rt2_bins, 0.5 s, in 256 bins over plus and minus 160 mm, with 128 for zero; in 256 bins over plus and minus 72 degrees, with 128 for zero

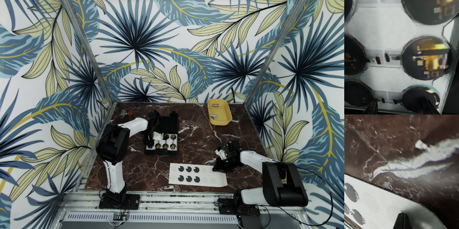R 185 -211 14, 2 50 -86, -2 -86 -50, 0. L 348 192 30, 9 1 -100, -100 0 -9, 49. Camera -145 32 870, 66 2 -75, 4 -100 1

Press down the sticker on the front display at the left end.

0 128 128 128 128 128 128 255 127 129 133 128 128 128 120
